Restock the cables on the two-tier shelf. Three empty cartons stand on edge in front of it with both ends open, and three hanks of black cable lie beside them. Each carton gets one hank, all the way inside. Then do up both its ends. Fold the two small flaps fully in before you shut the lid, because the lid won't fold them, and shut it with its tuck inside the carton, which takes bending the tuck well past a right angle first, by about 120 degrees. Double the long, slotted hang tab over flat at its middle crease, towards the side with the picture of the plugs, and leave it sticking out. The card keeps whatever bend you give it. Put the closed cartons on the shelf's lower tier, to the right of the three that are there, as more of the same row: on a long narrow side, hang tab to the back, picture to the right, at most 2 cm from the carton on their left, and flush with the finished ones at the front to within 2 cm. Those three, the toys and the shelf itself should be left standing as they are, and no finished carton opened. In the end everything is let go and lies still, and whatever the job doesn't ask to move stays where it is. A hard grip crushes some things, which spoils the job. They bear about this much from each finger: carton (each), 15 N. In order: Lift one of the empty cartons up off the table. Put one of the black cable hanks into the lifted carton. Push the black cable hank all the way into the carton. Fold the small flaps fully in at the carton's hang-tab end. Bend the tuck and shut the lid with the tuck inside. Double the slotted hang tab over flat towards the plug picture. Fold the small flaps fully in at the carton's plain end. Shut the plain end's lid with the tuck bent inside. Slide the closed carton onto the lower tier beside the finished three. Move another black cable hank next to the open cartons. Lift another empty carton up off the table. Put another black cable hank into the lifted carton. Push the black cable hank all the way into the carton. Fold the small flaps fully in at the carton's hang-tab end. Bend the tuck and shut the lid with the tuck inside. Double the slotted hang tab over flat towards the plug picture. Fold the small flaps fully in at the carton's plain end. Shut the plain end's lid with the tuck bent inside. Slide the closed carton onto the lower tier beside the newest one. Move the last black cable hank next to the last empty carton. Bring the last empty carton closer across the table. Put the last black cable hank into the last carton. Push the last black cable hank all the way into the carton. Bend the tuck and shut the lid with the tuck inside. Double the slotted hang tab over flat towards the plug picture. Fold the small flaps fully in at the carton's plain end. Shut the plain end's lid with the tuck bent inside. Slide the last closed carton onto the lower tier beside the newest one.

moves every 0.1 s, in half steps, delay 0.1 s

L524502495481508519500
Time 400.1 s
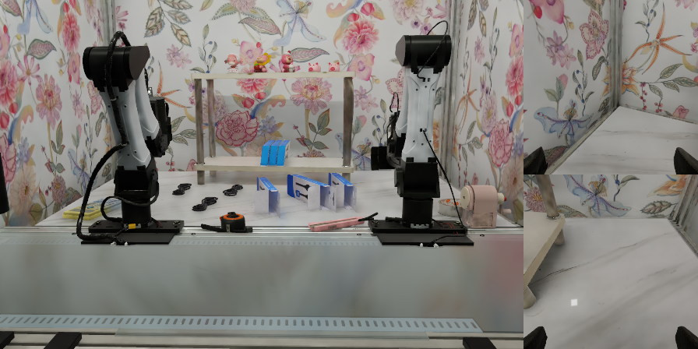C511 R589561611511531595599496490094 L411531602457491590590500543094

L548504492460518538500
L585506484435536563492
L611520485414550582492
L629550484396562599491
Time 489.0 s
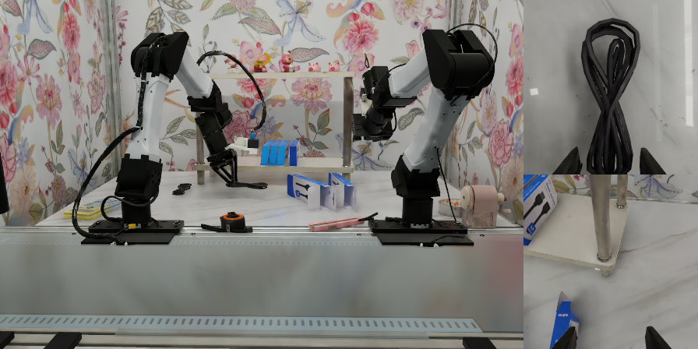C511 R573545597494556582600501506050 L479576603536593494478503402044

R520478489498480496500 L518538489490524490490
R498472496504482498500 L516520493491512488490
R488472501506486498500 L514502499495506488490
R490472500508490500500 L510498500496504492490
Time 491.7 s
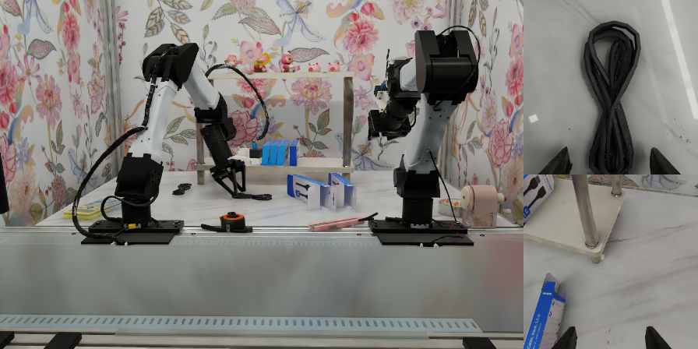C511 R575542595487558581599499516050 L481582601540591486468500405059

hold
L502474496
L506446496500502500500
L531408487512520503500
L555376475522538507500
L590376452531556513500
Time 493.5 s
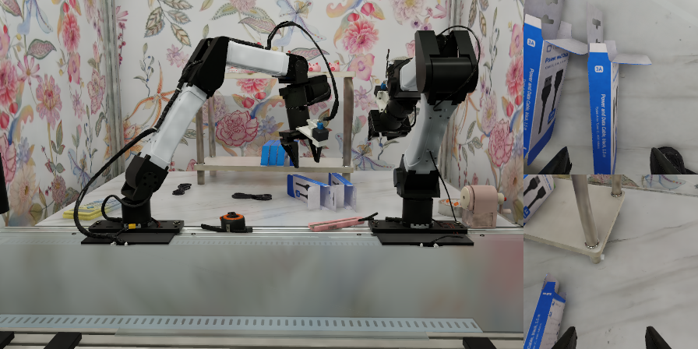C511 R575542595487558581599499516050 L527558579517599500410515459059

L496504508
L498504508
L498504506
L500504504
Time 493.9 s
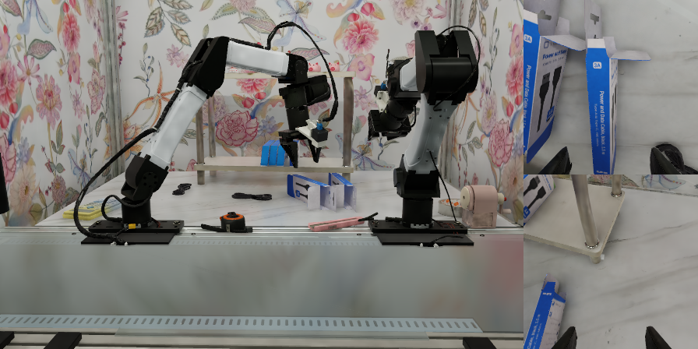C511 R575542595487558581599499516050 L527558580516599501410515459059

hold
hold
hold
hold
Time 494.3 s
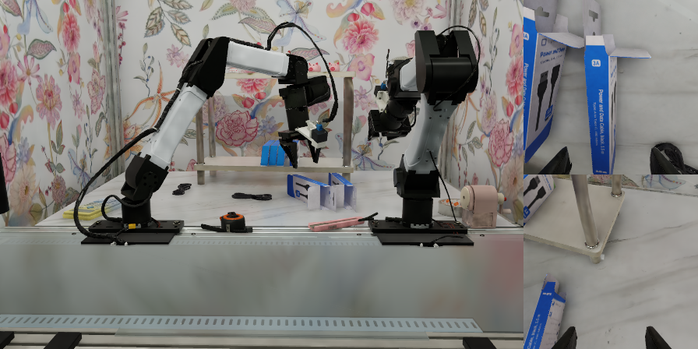C511 R575542595487558581599499516050 L526558580516599501410515459059

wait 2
L508512506496502502500
L512524509490502504500
L517540513484502507500
L510550506478502509500
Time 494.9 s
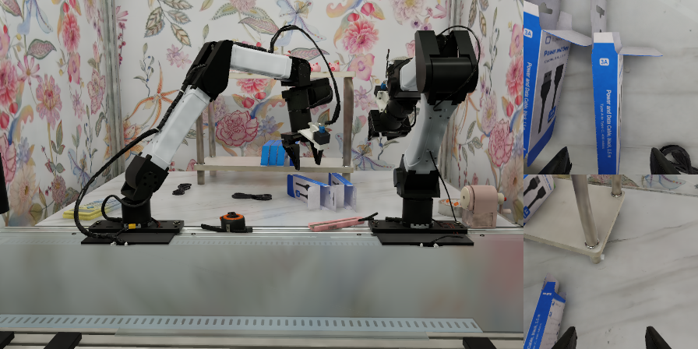C511 R575542595487558581599499516050 L529562583514599500410513459059

L504550496474502509500
L502548490472504507500
L499546484472502507487
L497546484472502505487
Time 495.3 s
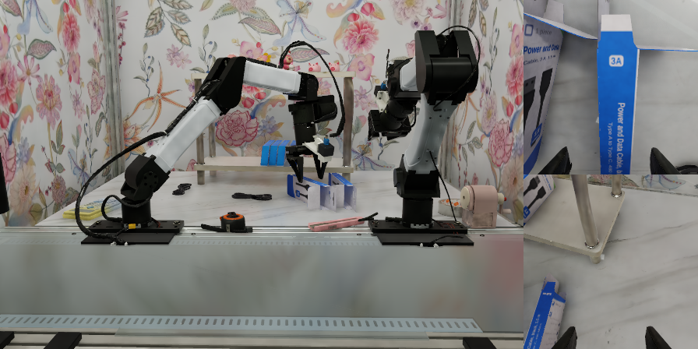C511 R575542595487558581599499516050 L530571585510599491409506458057

L495534482478502505490
L495520480484502503500
L497504482490500500500
L499494482492500498500
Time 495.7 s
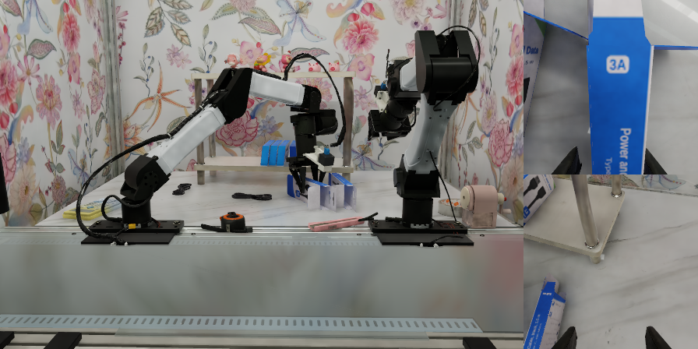C511 R575542595487558581599499516050 L530577585507598484409500458045

L497494484494500498500
L497494484494500500500
L497492486
L499490486
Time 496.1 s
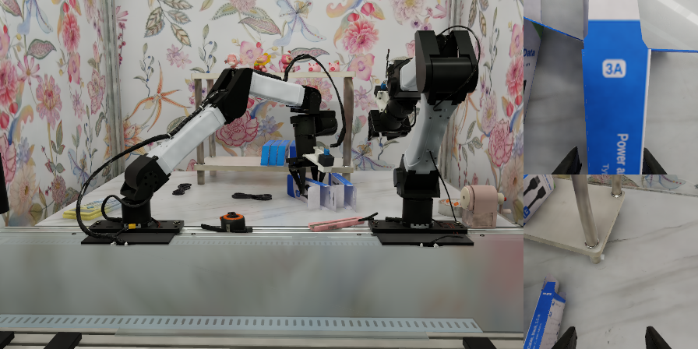C511 R575542595487558581599499516050 L530578584507598483409500458045

L499490488
L499490488
L498490492
L498490494
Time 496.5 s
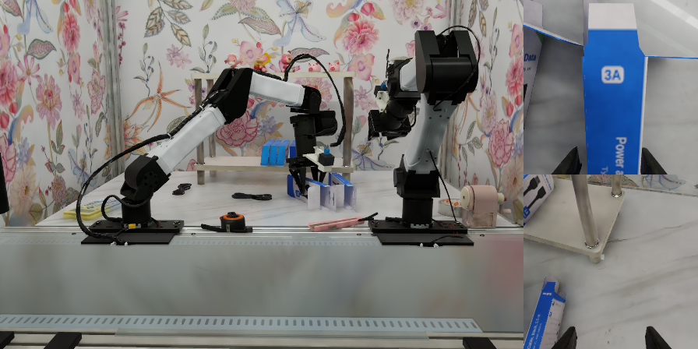C511 R575542595487558581599499516050 L530578583507598481409499458045

L498492498
L500492500
L500492502
L502492502
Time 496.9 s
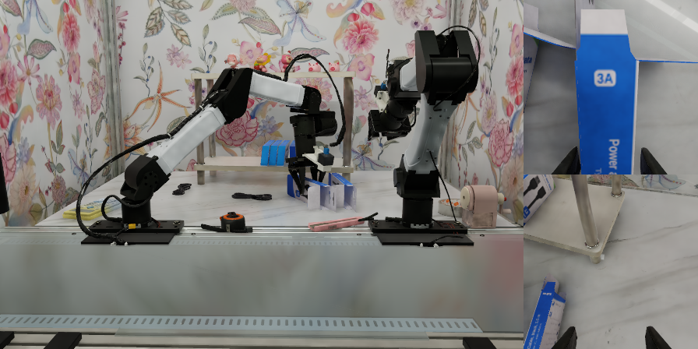C511 R575542595487558581599499516050 L529578583507598480409498458045

L502492502
L502492502
L502492502
L502494502
L502496502
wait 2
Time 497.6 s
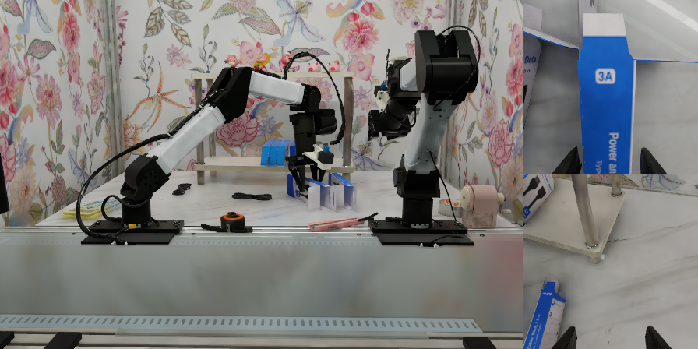C511 R575542595487558581599499516050 L529577583508598481409499458045

hold
L500502502500500500475
L500502502500500500475
L500502502500500500486
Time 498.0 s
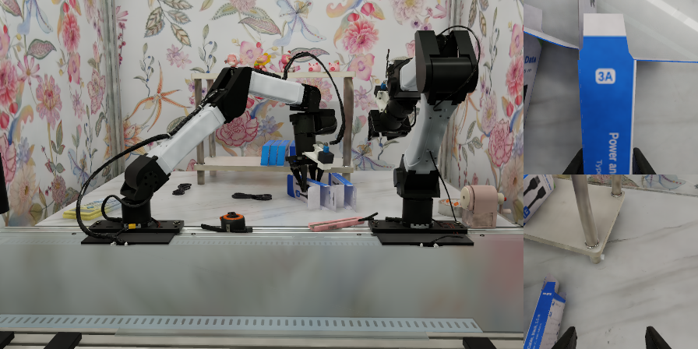C511 R575542595487558581599499516050 L529577583508598481409499458028

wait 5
L488476499500496500500
L472452497500492500500
L432414503498476498500
L394384511496462496500
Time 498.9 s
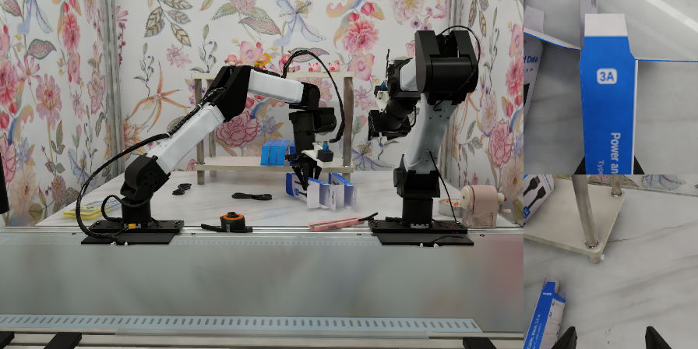C511 R575542595487558581599499516050 L528574583508598481410499457022

L361382524496452494500
L349396531496450494500
R470502497498486500500 L343426527494452494500
R438506495496472498500 L345448525492454496500
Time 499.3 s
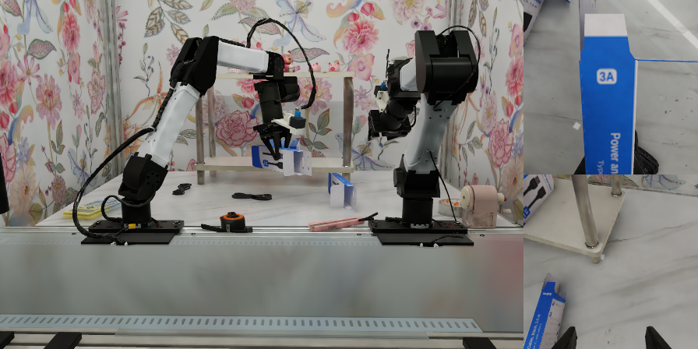C511 R575542595487558581599499516050 L506553588517598485422504437022

R390508493494450496500 L343464523492454496500
R355512491492432494500 L343468525494456494500
R339520487490424492506 L339474521494456492500
R337524485490422492506 L339476519496458492500
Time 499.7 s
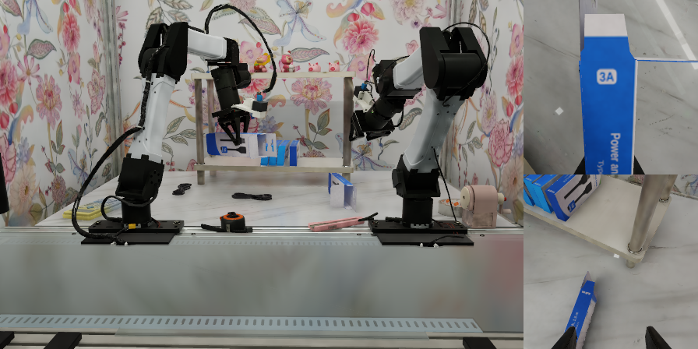C511 R558543595469560574592499540051 L479545595523597490443505418022

R339532483490420490505 L339484515496460492500
R341534481490420492500 L340490511496464492500
R343538483494420492500 L340498507498464492500
R345542485494418494500 L340502505498466490500
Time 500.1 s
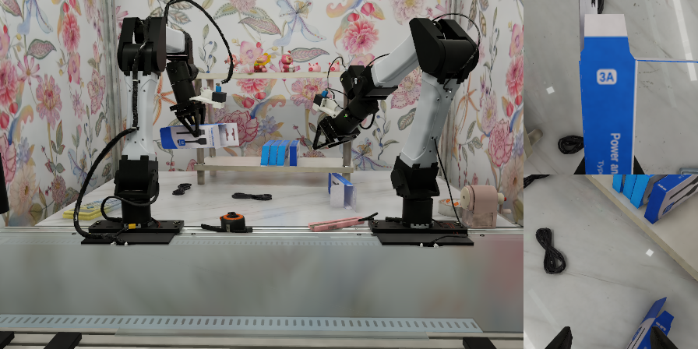C511 R529549593444568548565500576057 L446540601528596500472508404022

R351554491498426494505 L378504498496478492500
R358564497500432494505 L418506496496490494500
R393560489500452496500 L468506493496502494500
R425550487500472496500 L496508498496506494500
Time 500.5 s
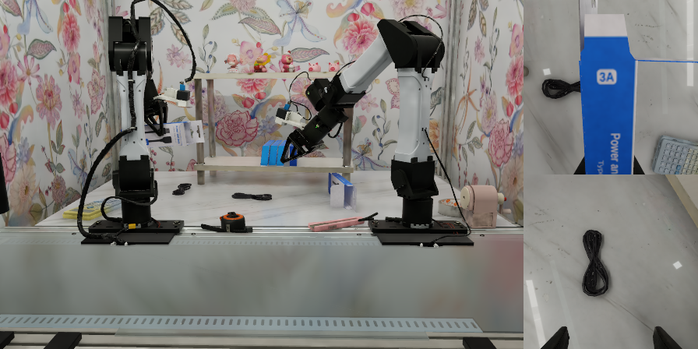C511 R509558593435571528540501592061 L428539602530595504486509401022

R463526486500486500500 L504512498494506494500
R482510493502492500500 L504512500494504496500
R492506496 L504512500494504496500
R496508496 L504514502494502496500
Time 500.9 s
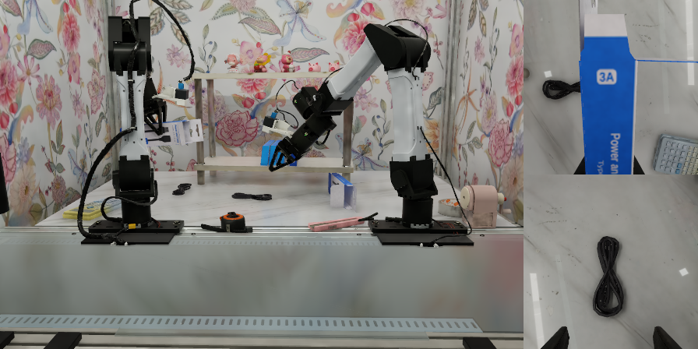C511 R503562592434571523533500594061 L428538601530595504484509402022

R496510494 L502514502494502496500
R498510492 L502508500
R498510492
R498508494
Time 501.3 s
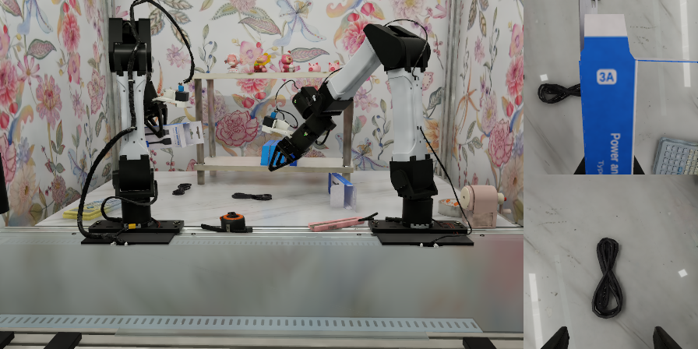C511 R503562593434571523532500595061 L428540601532595501483506402022

R500508494
R500506496
R500502496
R500502496
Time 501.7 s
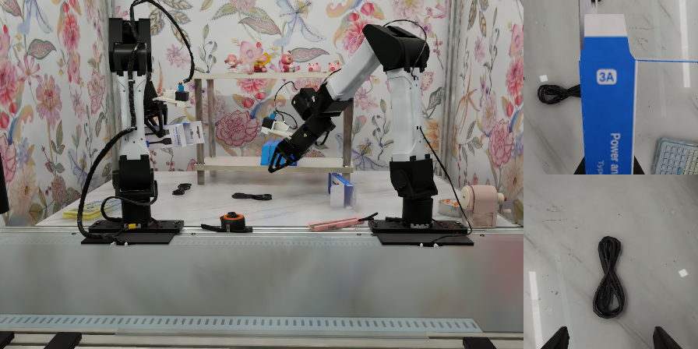C511 R503563592434572522531500595061 L428540601532595501483506402022

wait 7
R488512507500500502500
R475522515504502504500
R467538520504502506500
R465542522506504506500
R473544523506506506500
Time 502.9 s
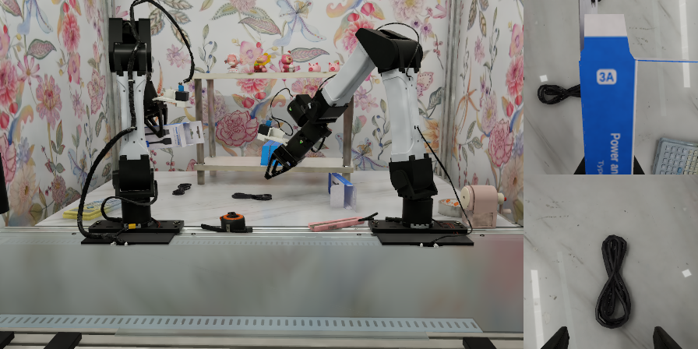C511 R499569592434572520530501596061 L428540601532595500483506402022

R479548521506506506500
R491556514504506504500
R498566508502506502500
R502552504500506500500
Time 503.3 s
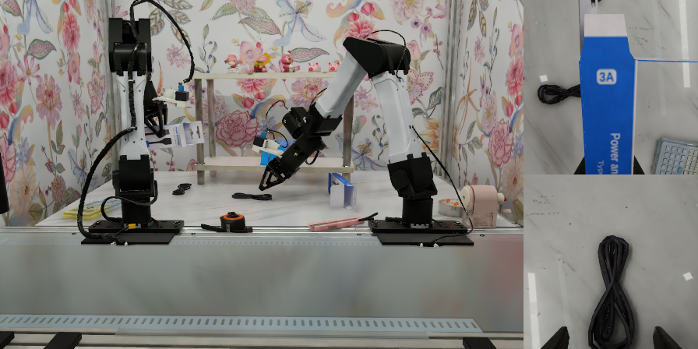C511 R496578593433571520530501595061 L428540601532595500483506402022

R504534502500506500500
R502512504502506500500
R502504506504506500500
R504506504502506500500
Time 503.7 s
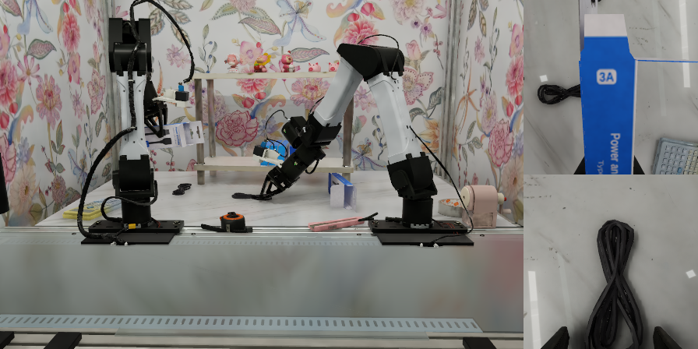C511 R496582593433572520530502595061 L428540601532595500483506402022

R506506504502506500500
R506506504502506500500
R508508504
R506506504
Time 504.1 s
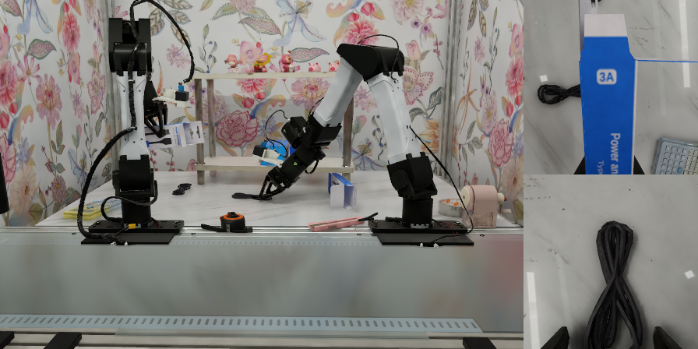C511 R496582593433572521531501595061 L428540601532595500483506402022

R504502504
hold
hold
hold
